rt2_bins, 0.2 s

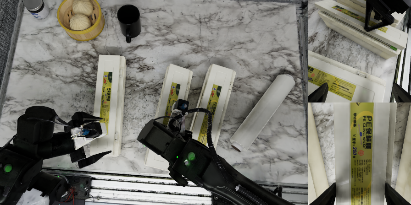R 198 -33 107, 36 15 -92, -16 -96 -22, 72. L 170 152 153, 27 -70 -66, -93 -38 3, 93. Camera 143 -1 780, 21 2 -98, 7 -100 0

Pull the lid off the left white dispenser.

0 129 134 126 114 130 130 74 136 129 128 131 139 166 0
